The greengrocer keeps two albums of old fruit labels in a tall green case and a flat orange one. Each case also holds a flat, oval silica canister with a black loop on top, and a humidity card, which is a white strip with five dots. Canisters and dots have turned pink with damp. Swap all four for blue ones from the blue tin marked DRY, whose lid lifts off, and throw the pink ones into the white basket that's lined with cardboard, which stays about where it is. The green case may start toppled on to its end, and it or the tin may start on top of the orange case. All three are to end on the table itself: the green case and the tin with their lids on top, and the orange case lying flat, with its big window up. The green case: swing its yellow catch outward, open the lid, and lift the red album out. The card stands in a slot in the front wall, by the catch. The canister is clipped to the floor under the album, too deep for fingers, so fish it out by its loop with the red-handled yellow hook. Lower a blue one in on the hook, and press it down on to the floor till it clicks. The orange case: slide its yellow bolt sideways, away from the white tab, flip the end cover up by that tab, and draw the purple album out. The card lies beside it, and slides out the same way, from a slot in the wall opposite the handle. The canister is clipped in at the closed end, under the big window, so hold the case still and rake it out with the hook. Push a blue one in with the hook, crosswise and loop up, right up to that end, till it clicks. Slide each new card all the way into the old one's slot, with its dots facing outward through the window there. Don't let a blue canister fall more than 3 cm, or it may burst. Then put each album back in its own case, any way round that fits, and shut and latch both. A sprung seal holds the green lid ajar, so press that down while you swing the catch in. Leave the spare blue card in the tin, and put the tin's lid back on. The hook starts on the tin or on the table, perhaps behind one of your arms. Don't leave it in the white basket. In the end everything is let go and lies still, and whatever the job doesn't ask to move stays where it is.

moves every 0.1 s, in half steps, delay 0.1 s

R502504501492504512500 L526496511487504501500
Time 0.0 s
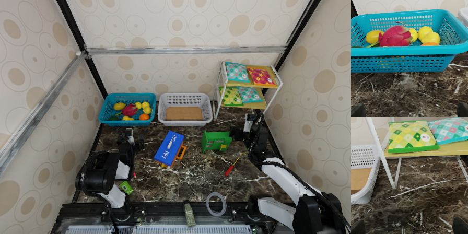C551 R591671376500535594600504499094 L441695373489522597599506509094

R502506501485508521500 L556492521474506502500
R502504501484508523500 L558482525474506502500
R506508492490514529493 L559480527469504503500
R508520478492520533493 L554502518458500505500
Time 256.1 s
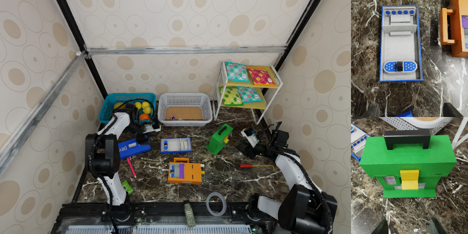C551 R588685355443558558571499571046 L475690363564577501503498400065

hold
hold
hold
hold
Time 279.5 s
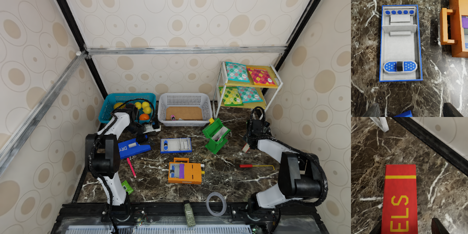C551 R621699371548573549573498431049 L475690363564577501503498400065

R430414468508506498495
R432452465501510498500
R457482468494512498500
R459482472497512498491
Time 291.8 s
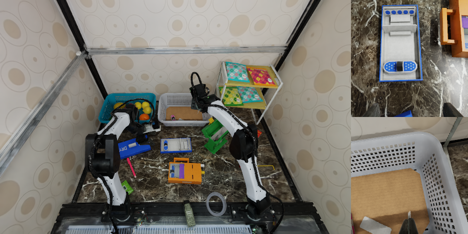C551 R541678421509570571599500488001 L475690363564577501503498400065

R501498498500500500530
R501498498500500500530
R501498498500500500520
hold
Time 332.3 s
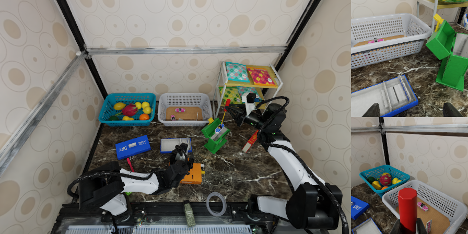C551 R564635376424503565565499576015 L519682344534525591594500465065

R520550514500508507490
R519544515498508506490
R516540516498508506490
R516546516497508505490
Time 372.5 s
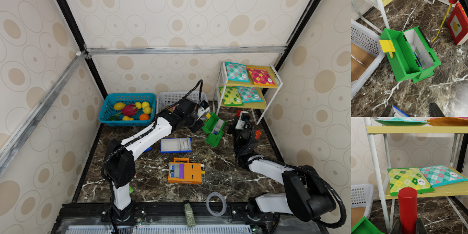C551 R586659382515497599599498484015 L538663372562565543558499419037

R504428498
R502446501
R502470501
R485492519494488498490
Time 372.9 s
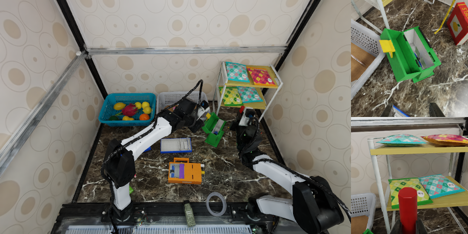C551 R587650381515494599599499485015 L538663372562565543558499419037

R468496536494476498490
R458490546496470499490
R454490546497468501490
R457490538497470501490
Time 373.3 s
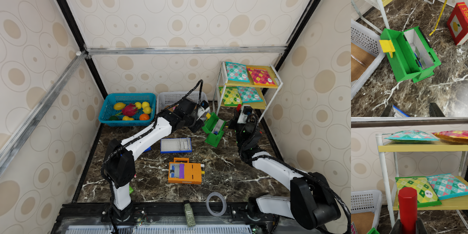C551 R584651386506497600600498494015 L538663372562565543558499419037

R469486524500478500490
R475484522500482500490
R479482520502484501490
R481482521502484501490
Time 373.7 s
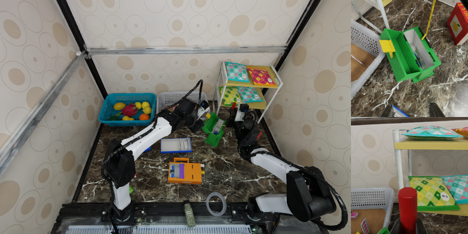C551 R579652389495499600600498505015 L538663372562565543558499419037

R482482519502486501490
R482482519502486501490
R482478519502488501490
R485478519502488501490
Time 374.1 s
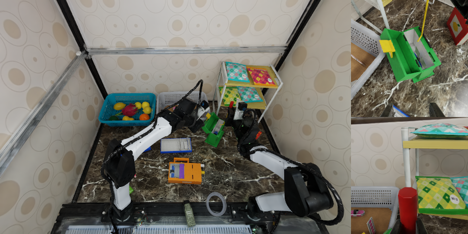C551 R576653392489500599599499511015 L538663372562565543558499419037

R490480515502492501490
R495484511
R497484508
R498482506
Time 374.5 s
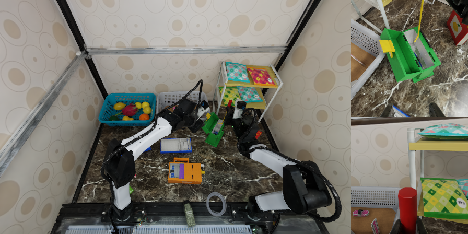C551 R575652393485499599599499515015 L538663372562565543558499419037

R500482507
R501486506
R501494503
hold
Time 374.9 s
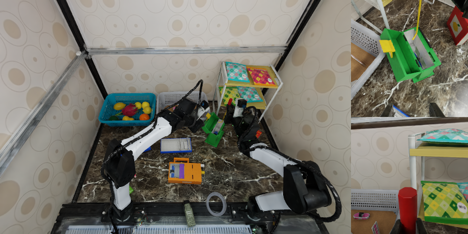C551 R575650394485498599599499515015 L538663372562565543558499419037

hold
hold
hold
hold
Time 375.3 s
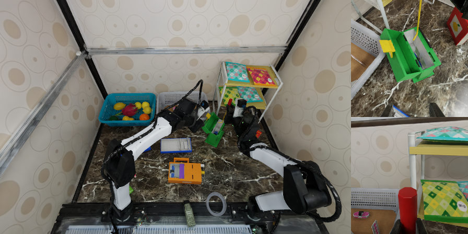C551 R575651394485499599599499515015 L538663372562565543558499419037

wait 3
R500512500 L506508487500502500500
R500526500503500499490 L513516475500506500500
R500542500 L517524465500508500500
R501556496 L519530455500510500500
R500564493 L517524454501508498500
R501560491 L516512455505508496500
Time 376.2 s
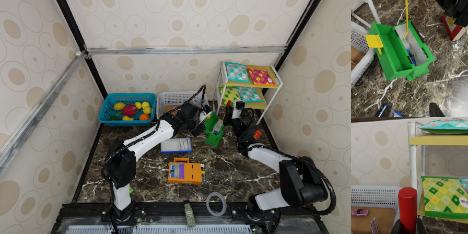C551 R575656395485500599599499515015 L540668368562567540555498417037

R501554491507500500490 L515500457506508495500
R501548491507500500490 L516492460507508493500
R502532490507500500490 L509488470507506493500
R502522490507500500490 L507492473505504493500
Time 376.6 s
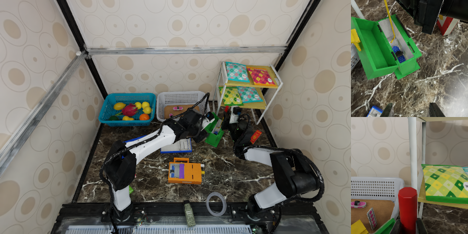C551 R574666395485501599599499515015 L544672362565567537551498414037

R502518490509500501490 L503494475503504495500
R502524490 L503494475503504495500
R504532488 L503494475503504495500
R502526487 L502492477
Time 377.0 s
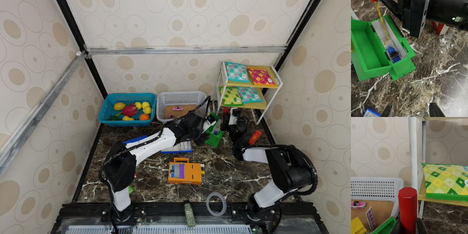C551 R574668395485499599599499515015 L545673360566566536549499413037

R502522487 L501490481
R504524488 L497488486
R504526488 L496486488
R502522487 L494488488
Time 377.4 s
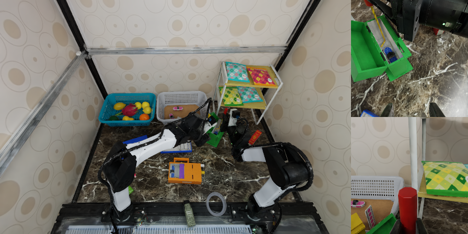C551 R574671395485498599599499515015 L546674358567565536548499412037

R502516487 L494488488
R502512487 L494488488
R502514487 L494488491
R502516487 L498492496
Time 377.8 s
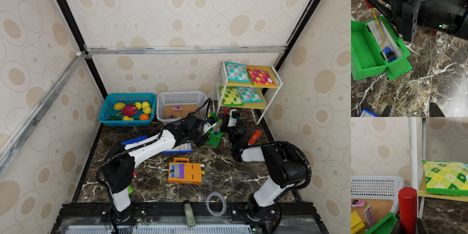C551 R574671395485497599599499515015 L545673357567565536548499412037

R504516488
R502514490 L500506500
R501506496 L500506500
L500504500
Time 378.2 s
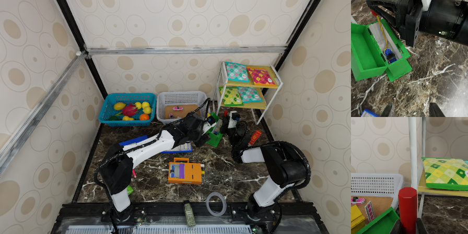C551 R575673394485498599599499515015 L545672357568564537548499412037

hold
hold
hold
hold
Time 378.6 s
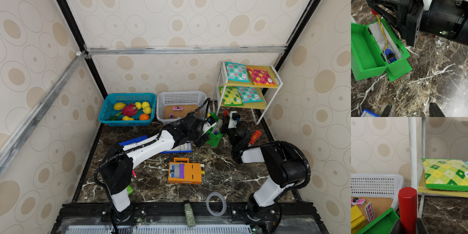C551 R575673394485497599599499515015 L545672357568564537548499412037

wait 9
R499508497498498499490
R497512493
R497514491496498499490
R496512492
R497508493
R498504496
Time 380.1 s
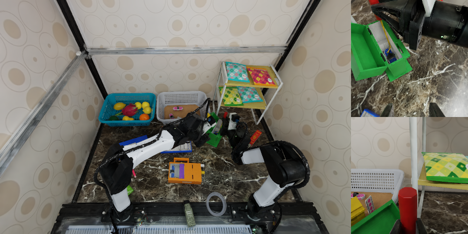C551 R575676392484500599599499516015 L545672357568564537548499412037

R499506497
R500506500
R501506498
R499506497
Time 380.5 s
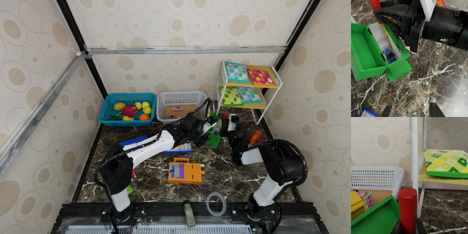C551 R575678392484500599599499516015 L545672357568564537548499412037

R501512496
R501516496
R502522494
R500528493
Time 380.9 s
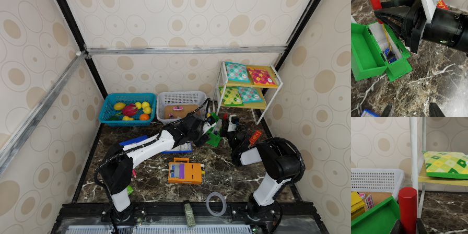C551 R575678392484497599599499516015 L545672357568564537548499412037

R500534493
R501534496494502498490
R499532497491502499490
R498532499490500498490
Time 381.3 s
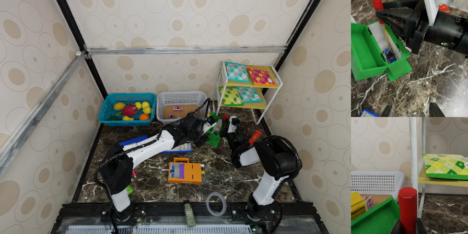C551 R575678391484493599599499516015 L545672357568564537548499412037

R498532499488500496490
R498532499488500496490
R498532499488500496490
R498532499488500496490
R498532499488500496490
R498532499488500496490
R498530499490500498490
R498530499490500498490
R498530499490500498490
R500530500487500498490
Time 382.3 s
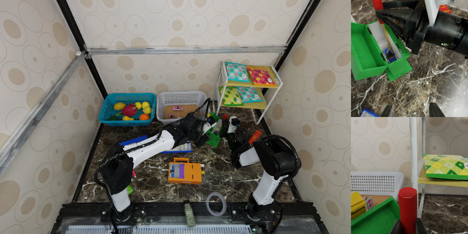C551 R575678391484493599599499515015 L545672357568564536548499412037

R500530500487500498490
R500530500487500498490
R500530500487500498490
R500530500487500498490
R499520504487498498490
R500508507484496499490
R499498512483496500490
R500488514483496500490
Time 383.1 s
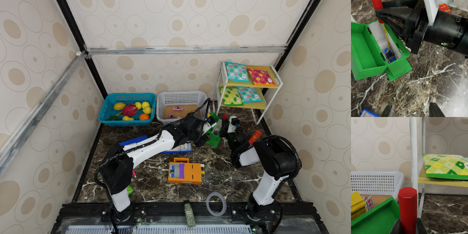C551 R575678391484494599599499516015 L545672357568564536548499412037

R499478516486494503490
R497468518489494502490
R499460519492496502490
R498450520496498499490
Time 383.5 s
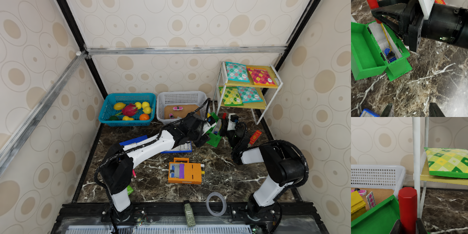C551 R574678393483504598598499518015 L545672357568564536548499412037

R502450528498498496490
R508452535502498494490
R515452527506504495490
R522452518509508494490
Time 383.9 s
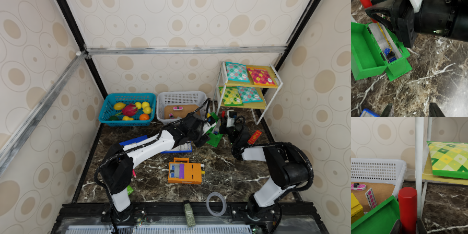C551 R573678396481512598598498519015 L545672357568564536548499412037

R529452508512514496490
R532452503512518496490
R537452499512524496490
R542452495512528496490
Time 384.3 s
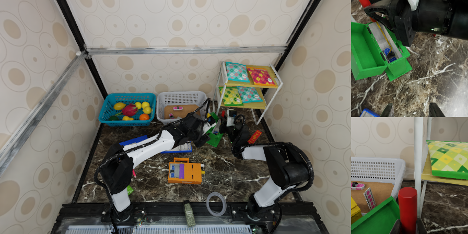C551 R574678396483513598598498518015 L545672357568564536548499412037

R541452494512524496490
R545452492514526497490
R543452491514528497490
R540452491514526497490
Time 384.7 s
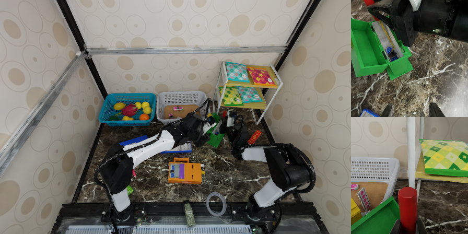C551 R575678395489514598599497511015 L545672357568564536548499412037

R543452491514528497490
R544452489514530500490
R541452490514528500490
R539452493514524500490
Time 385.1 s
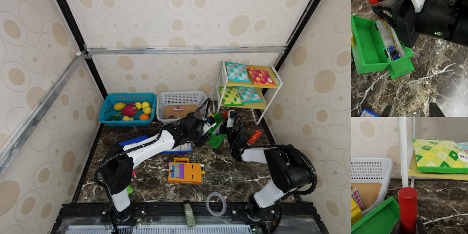C551 R577678394496514599600496504015 L545672357568564536548499412037

R535452495514518500490
R531452497514516500490
R531452497514514500490
R530452499514514500490
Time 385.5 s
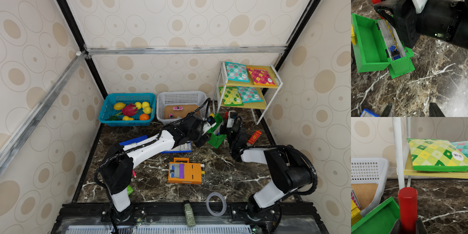C551 R578678394500514599600496501015 L545672357568564536548499412037

R526454498514512500490
R518456503514508500490
R508462503512504501490
R501470503510500502490
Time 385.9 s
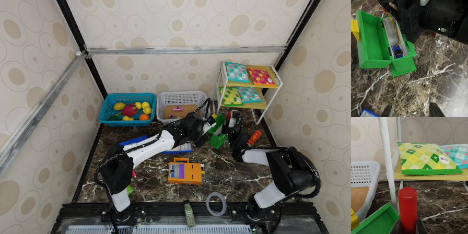C551 R582676393506512599600494494015 L545672357568564536548499412037

R497476505509498501490
R494480505508496503490
R494482505506496502490
R492486504505496503490
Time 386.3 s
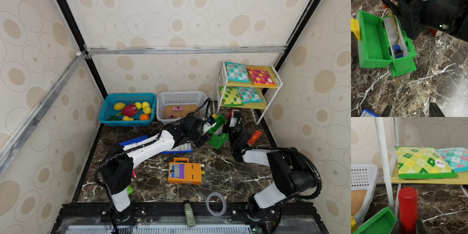C551 R583674393508510599600494493015 L545672357568564536548499412037

R491488503505496503490
R491488503505496503490
R491490503503496502490
R492494504
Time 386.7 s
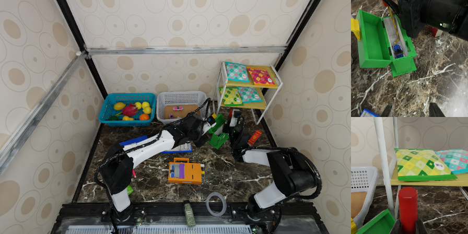C551 R583673393508509599600494493015 L545672357568564536548499412037

R493494503
R493496503
R494500501
hold
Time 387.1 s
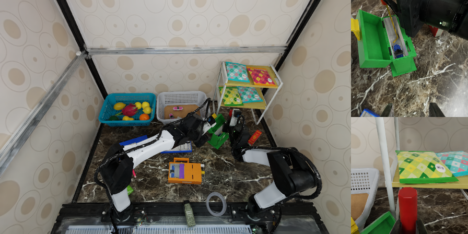C551 R582672393507508599600495494015 L545672357568564536548499412037

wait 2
R503490492504500501490
R503480485509498501490
R505462479512498504490
R504452473513498502490
R505442475508498503490
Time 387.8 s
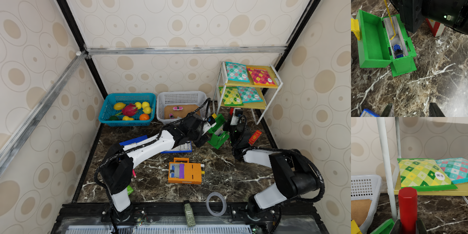C551 R582666393506502600600497494015 L545672357568564536548499412037

R505438479
R503436485497498501490
R503434492493500500490
R518462481488500499490
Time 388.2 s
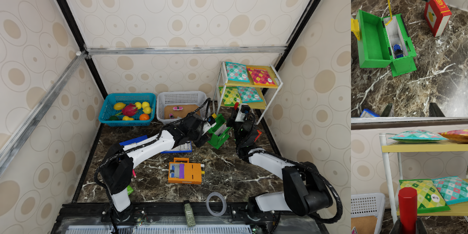C551 R583650389505493600600500495015 L545672357568564536548499412037

R533494467484500499490
R553524452482500497490
R559544443482500497490
R537562460478498497490
